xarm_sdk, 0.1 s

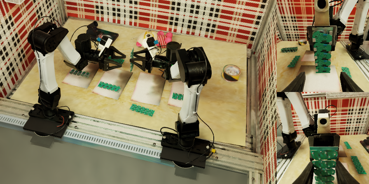R 263 -12 204, 0 100 -1, 100 0 -3, 36. L 262 52 173, -1 -100 0, -100 1 1, 59. Camera -705 -290 1068, 66 18 -73, 26 -97 0
right.set_servo_cartesian([263.1, -12.3, 203.9, -108.9, -88.3, 19.2])
right.set_gripper_position(347)
left.set_servo_cartesian([261.9, 52.1, 173.2, 102.0, -89.2, -12.4])
left.set_gripper_position(569)

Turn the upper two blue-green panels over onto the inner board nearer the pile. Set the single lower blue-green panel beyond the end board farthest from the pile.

right.set_servo_cartesian([263.1, -12.3, 204.1, -108.7, -88.3, 19.0])
right.set_gripper_position(249)
left.set_servo_cartesian([260.7, 30.9, 164.2, 88.8, -88.2, 1.6])
left.set_gripper_position(571)
